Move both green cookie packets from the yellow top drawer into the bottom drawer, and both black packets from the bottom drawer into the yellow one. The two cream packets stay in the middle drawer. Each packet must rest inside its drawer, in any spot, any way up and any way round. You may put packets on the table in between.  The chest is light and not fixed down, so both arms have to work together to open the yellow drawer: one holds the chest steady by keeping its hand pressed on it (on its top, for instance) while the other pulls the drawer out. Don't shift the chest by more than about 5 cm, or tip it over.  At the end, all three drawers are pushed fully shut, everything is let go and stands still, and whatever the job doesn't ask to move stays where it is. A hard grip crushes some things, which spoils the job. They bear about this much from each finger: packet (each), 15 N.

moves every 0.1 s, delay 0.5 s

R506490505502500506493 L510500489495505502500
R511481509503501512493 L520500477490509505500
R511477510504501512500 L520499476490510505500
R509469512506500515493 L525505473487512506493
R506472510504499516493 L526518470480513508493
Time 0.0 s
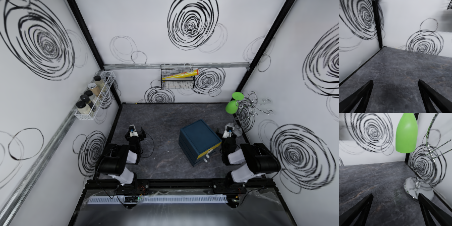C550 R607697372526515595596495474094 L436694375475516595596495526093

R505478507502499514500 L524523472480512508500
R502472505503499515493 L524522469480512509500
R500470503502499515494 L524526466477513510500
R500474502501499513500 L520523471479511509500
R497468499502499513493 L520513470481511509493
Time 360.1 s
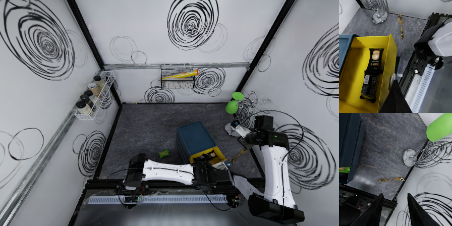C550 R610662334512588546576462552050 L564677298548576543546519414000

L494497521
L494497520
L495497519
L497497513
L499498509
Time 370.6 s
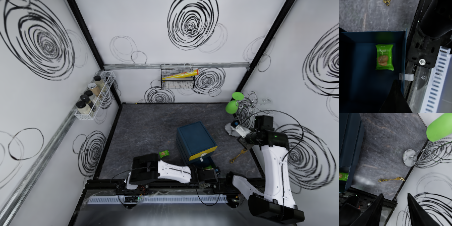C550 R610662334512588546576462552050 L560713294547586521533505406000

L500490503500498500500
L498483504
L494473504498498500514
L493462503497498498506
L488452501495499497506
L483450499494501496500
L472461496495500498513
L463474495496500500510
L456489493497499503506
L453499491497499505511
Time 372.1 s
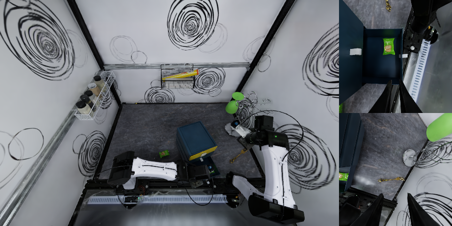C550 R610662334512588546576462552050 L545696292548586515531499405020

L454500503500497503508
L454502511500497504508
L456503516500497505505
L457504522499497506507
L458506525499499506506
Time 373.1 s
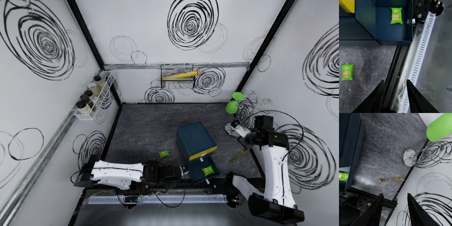C550 R610662334512588546576462552050 L511695291545588513533497406048

L479509527497507505506
L485507521498506504500
L489508523497506504500
L493506525497507503500
L492507536497505503500
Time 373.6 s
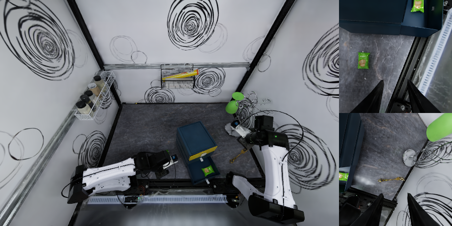C550 R610662334512588546576462552050 L498697304540591515538499407051

L495503542499505502500
L500498544501506500500
L501498546501506499500
L505504540501505500500
L508509533501504501500
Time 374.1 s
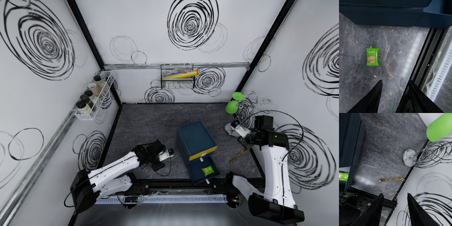C550 R610662334512588546576462552050 L490702315533594511537497407055

L509507521501504500500
L510507516501502500500
L511507514
L512508513501500500500
L509505511
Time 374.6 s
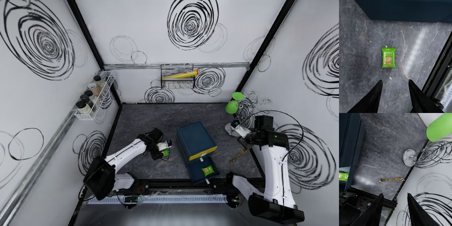C550 R610662334512588546576462552050 L488707330528596507535497407055

L509504509
L508503509501499501500
L508505508
L507506508
L508505509500498501500
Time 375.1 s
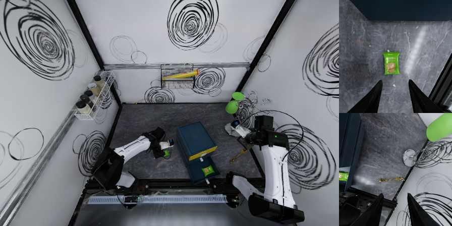C550 R610662334512588546576462552050 L490712333526596505532496405055

L508505509
L507502508
L505499507
L504497507
L504497507
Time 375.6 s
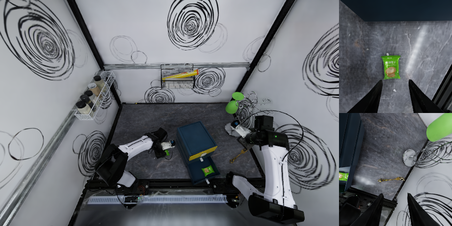C550 R610662334512588546576462552050 L492715334525597505531497405055

L503497506
L503497506
L503498505
L501499503
hold
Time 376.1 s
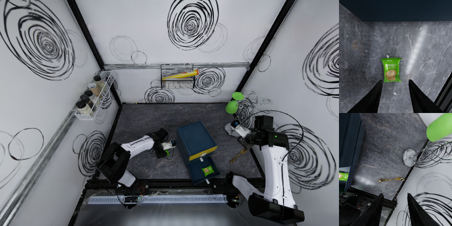C550 R610662334512588546576462552050 L493717335525597505531497405055

hold
hold
hold
L500505500500499501500
L501510500
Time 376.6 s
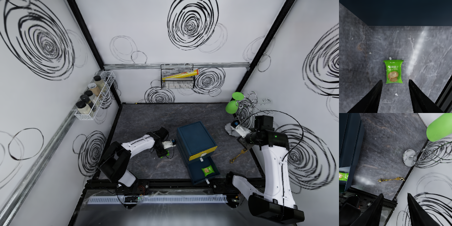C550 R610662334512588546576462552050 L494716336525597506533497406055

L502514501
L504516502
L503517502500499500500
L502517500
L501516499
L499514497
L499513497
L498513496
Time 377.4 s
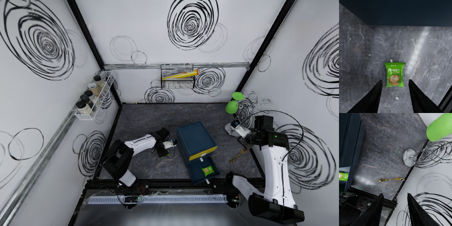C550 R610662334512588546576462552050 L495719338524597506534497406055

L498514496
L497512495500500500495
L497510495500500500495
L497508495500500500495
L498506496500500500495
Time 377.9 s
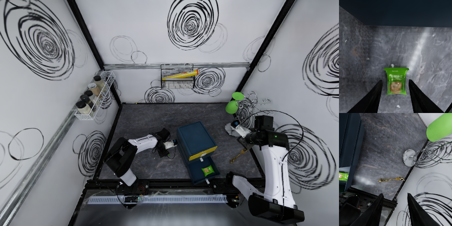C550 R610662334512588546576462552050 L496722339524597506535497406055

L498506496499500501495
L497506495499500501495
L497506495499500501495
L497505495499500501495
L498503497500500500495
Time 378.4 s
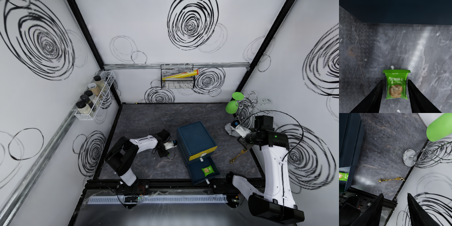C550 R610662334512588546576462552050 L496724339524597507535498406049

L500501499500500500495
L500501499500500500495
L500501498500501500495
L500501498499501500495
L500501498499501500495
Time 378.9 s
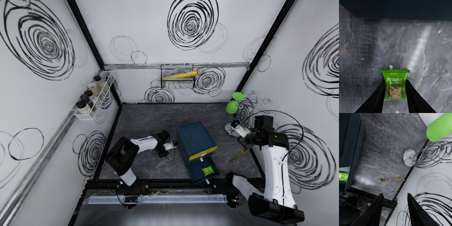C550 R610662334512588546576462552050 L495725338524597506535497406041

L500501498499501500508
L500500498
L500501498
L500501498
L500500498
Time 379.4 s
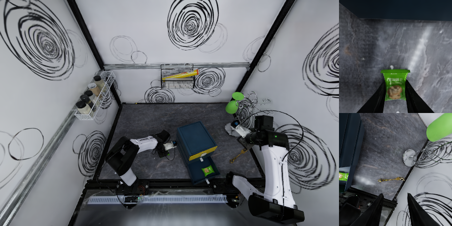C550 R610662334512588546576462552050 L495726338523597507535498407038

L500501498
L500501498
L500500498
L500500498
L500500498
L500500498
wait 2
L500495498
L500489499
L497478496500500498500
L494467492501500497500
L491456491504500495500
L489450491506500494500
L488454482505500495500
L489459473503500496500
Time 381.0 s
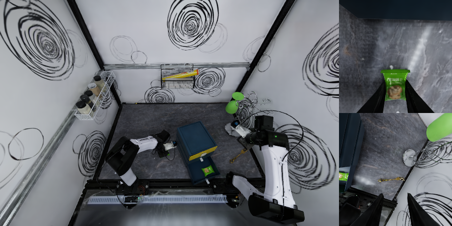C550 R610662334512588546576462552050 L495725337523597506535497406038

L493468465502499497500
L498474461
L499482469501497499500
L500484472501495499500
L501484473502493499500
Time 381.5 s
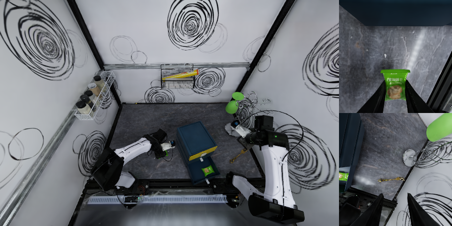C550 R610662334512588546576462552050 L492711331529595507532497405038

L501485477503493499500
L505484477504492499500
L507486477504491500500
L508488482505491499500
L512487484505490498500
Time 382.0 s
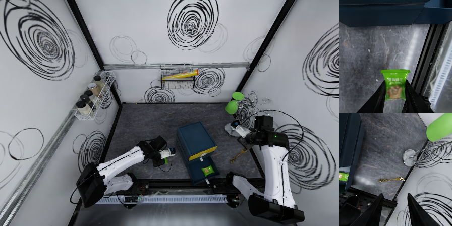C550 R610662334512588546576462552050 L493703314532595504527495404038

L517486485506488497500
L517487490506489497500
L522485489506489496500
L525483493506488494500
L528481492506490493500
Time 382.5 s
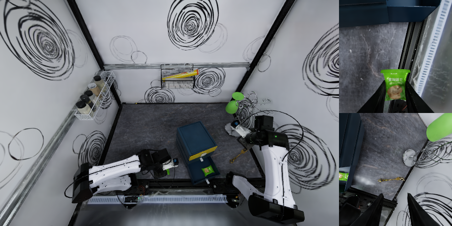C550 R610662334512588546576462552050 L496701299531595501524494403038

L524482499505491492500
L524482503505490491500
L524482503506491491500
L525481500506493491500
L525481501505493490500
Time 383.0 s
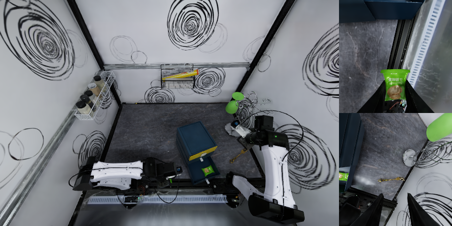C550 R610662334512588546576462552050 L500702288526596502525495403038

L524481504505493490500
L523482504505493490500
L523482504505494490500
L523482504505494490500
L522482505504494490500
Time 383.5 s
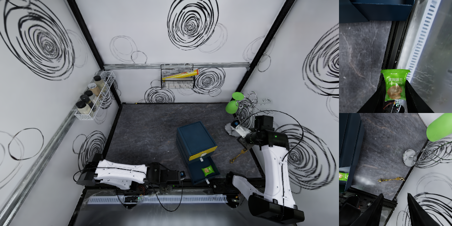C550 R610662334512588546576462552050 L503701283525597504527496404038

L521481507504494490500
L519482508504495491500
L518482509504495491500
L518482509505496491500
L517483509505496491500
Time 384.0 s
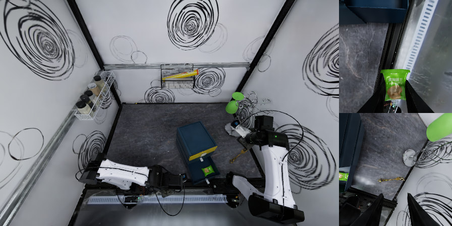C550 R610662334512588546576462552050 L505701280525597504529497404038

L517483509505496491500
L515485508504496492500
L510490506503497494500
L505495504501498497500
L501497502
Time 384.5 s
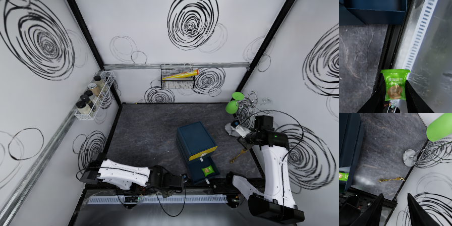C550 R610662334512588546576462552050 L506701280526596505530497405038

L500498501
hold
hold
hold
hold
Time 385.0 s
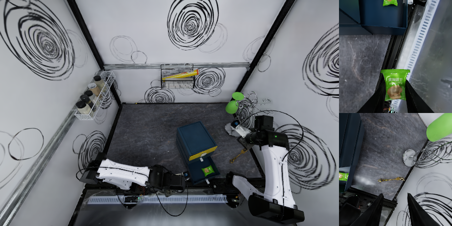C550 R610662334512588546576462552050 L510697282532594509532499405038

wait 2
L513501504
L528501509
L534502511499500502500
L539505512499502502500
L539506512499503503500
L536505511499503502500
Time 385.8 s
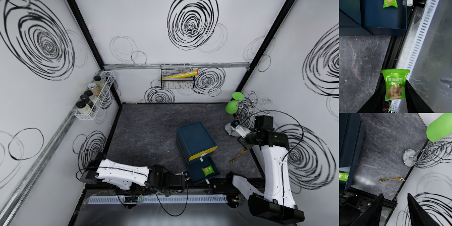C550 R610662334512588546576462552050 L510696282533594509533498406038

L537506511499503503500
L536507512499503503500
L528508510499503503500
L525510511499503504500
L524511511500503505500
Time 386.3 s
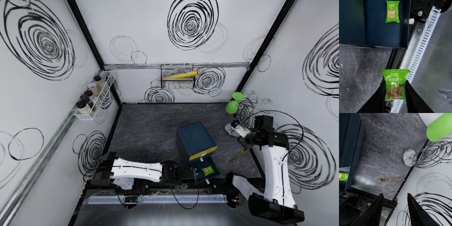C550 R610662334512588546576462552050 L524696287531594510535498406038

L518510509500502505500
L516512509500502506500
L511513509499502506500
L514512510499502506500
L508513507499502506500
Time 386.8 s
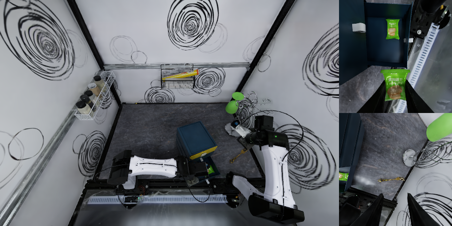C550 R610662334512588546576462552050 L538695293532594510535498406038

L505513504499502506500
L503514503499502506500
L504513504499502506500
L504514504499502506500
L503514504499501506500
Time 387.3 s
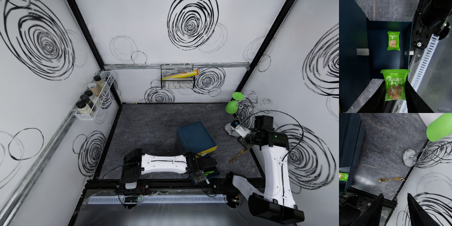C550 R610662334512588546576462552050 L547695297531594511534499406038

L502514503499501506500
L502514503499501506500
L500514503499502506500
L498514502499502506500
L496514501499501506500
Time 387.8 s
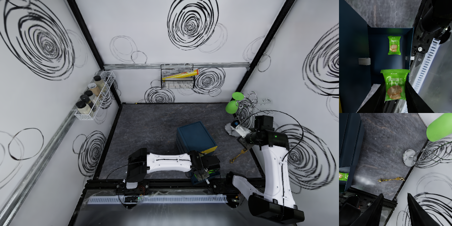C550 R610662334512588546576462552050 L551695299531595511534500406038

L495514500499501506500
L495513499499501505500
L495514499499501505500
L496512500499501505500
L496509500499501504500
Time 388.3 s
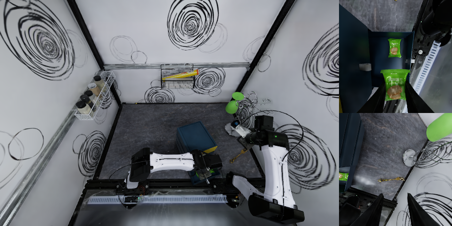C550 R610662334512588546576462552050 L553696300530595511534501406038

L497504500
hold
hold
L501498499
L501498500
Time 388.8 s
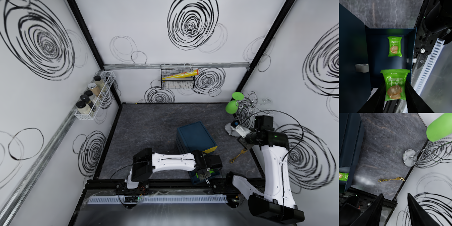C550 R610662334512588546576462552050 L553699300526596511533502406038

L501498500
L501498500
L501498500
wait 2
L502506501
L503513502
L505520503
L505528504499500501500
L502535503499500503500
L501537503499500504500
L499535502499500503500
L500531501
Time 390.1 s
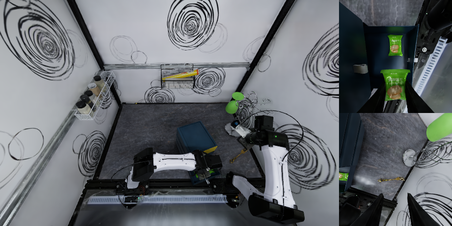C550 R610662334512588546576462552050 L553699300526596511533502405038

L499530501
L499530501500500502500
L499532501
L498532501
L497526501
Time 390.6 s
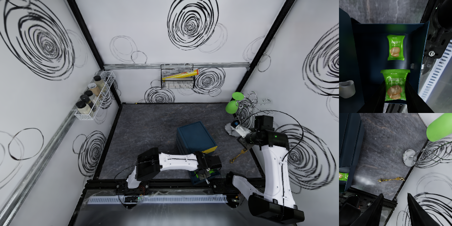C550 R610662334512588546576462552050 L554708302524597510533501406038

L496519501
L497516500
L496517500
L495520500
L494522500499500503500
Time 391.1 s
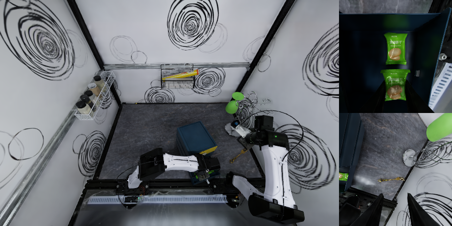C550 R610662334512588546576462552050 L555715302524597510533501406038

L494523500499500503500
L493523500499500503500
L493520499500500503514
L494517499500500503507
L494515499500500503508
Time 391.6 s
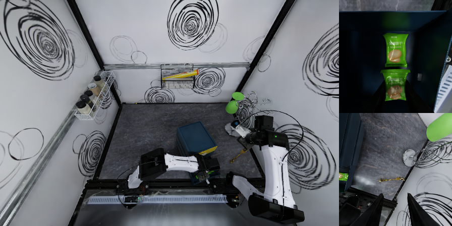C550 R610662334512588546576462552050 L556717302525596510533501406038

L494514499
L494508499
L494502499
L494495498
L494489498
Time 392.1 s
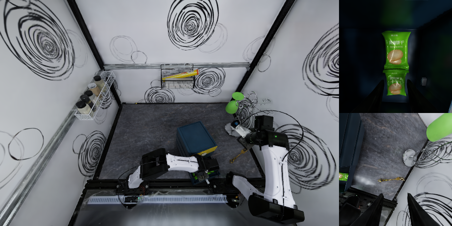C550 R610662334512588546576462552050 L556720302524597510533501406048

L496479498500500500500
L498469497501500497500
L498461496501500496500
L499454496502500494500
L500451496502500493500
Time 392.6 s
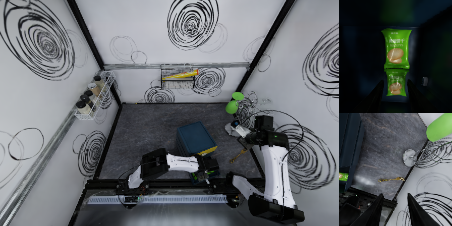C550 R610662334512588546576462552050 L555720302523597509533501406050

L499453496502500494500
L498465496502500496500
L498477496502500497500
L497486496
L497489496
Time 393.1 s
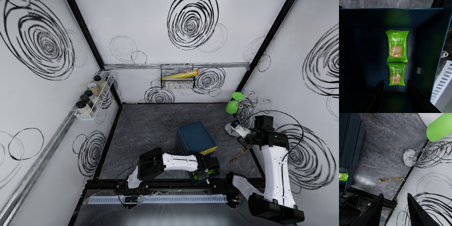C550 R610662334512588546576462552050 L554713302524597509533501406050

L498489497
L498489497
L498490498
L498493499
L498498500
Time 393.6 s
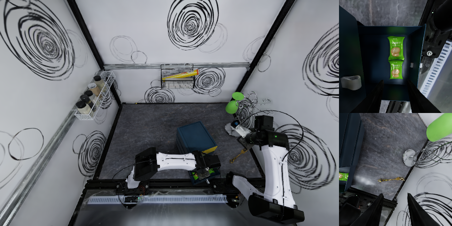C550 R610662334512588546576462552050 L554705302527596510533501406050

L498502500
L498504500
L499504500
L499504500
L499503500
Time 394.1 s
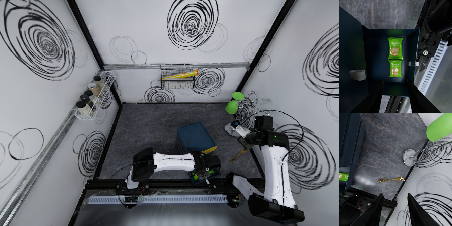C550 R610662334512588546576462552050 L554701301529595511533501406050

L499503500
L499503500
L500502500
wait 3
L506498487500503497494
L512496474500506494494
L517493462500509490488
L519489458500510488488
L520485459499509485488
L521481460498508484488
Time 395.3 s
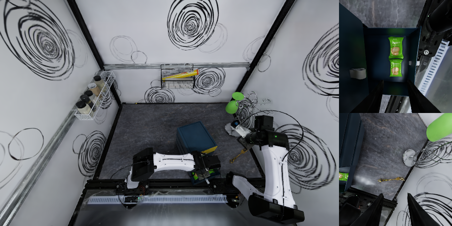C550 R610662334512588546576462552050 L553702301529595512533502406049

L520481467502505483488
L519482473506503483488
L516484479510501483488
L516484483511500483490
L515484485512499483492
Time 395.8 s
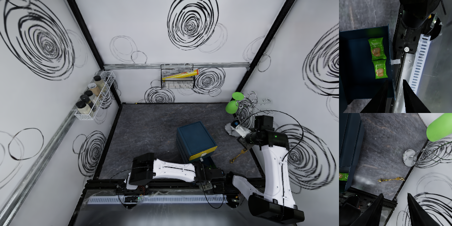C550 R610662334512588546576462552050 L557703286535593508521500402030

L515483485511498482494
L514484499511494482495
L513485513511490482500
L512485525511487482500
L511485529511486481500
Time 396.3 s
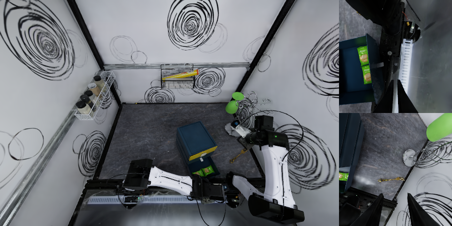C550 R610662334512588546576462552050 L559702273547587512513507401008

L509485529512486484500
L507483529513487486500
L508482521510490489500
L507485515506493491500
L506496510503495493500
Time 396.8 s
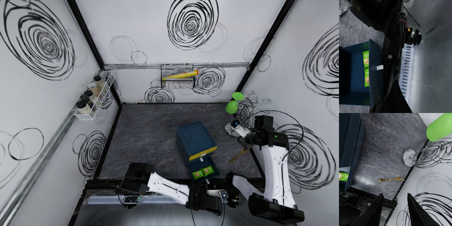C550 R610662334512588546576462552050 L560703273557578526518519404000

L505508508502497494500
L505515507501497495500
L505518507501497496500
L507517506501498496500
L507512506501498496500
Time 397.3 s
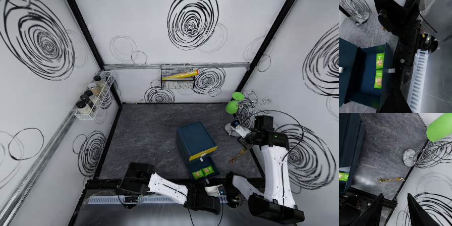C550 R610662334512588546576462552050 L561701280560569541530529409000

L506510507500498496500
L507508507500498496500
L506510507501498497500
L505512507
L504513506
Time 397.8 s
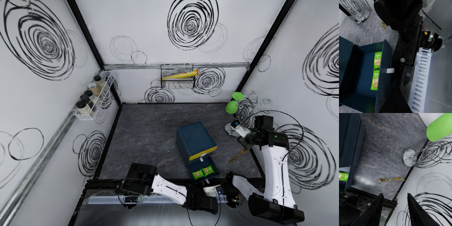C550 R610662334512588546576462552050 L560707280561568542531529409000

L504512507
L505508507
L505505506
L504503506
L504503506
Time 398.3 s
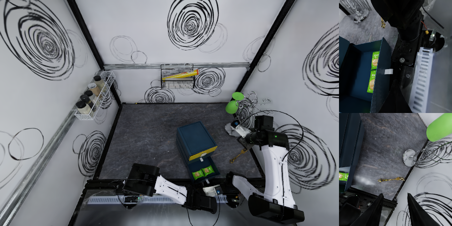C550 R610662334512588546576462552050 L561710280562567542532528409000

L503503506
L503504506
L502503506
L501502504
L501501502
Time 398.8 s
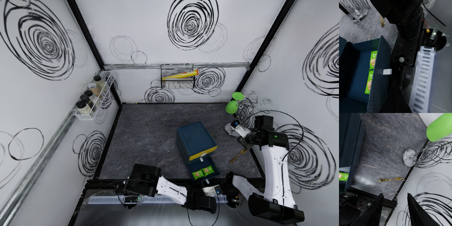C550 R610662334512588546576462552050 L561711281562567542532527409000

hold
hold
hold
hold
hold
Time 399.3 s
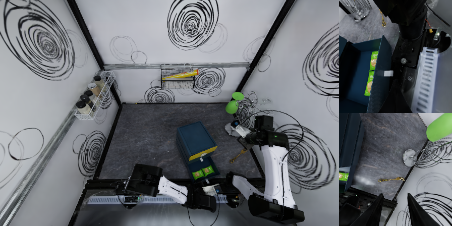C550 R610662334512588546576462552050 L562712282562566543533528410000

L497499505500499501500
L494499511500497501500
L492499514500497500500
L492498516500496500500
L494495514499497499500
L497489512499497497500
L497488514499497497500
L496487515499497497500
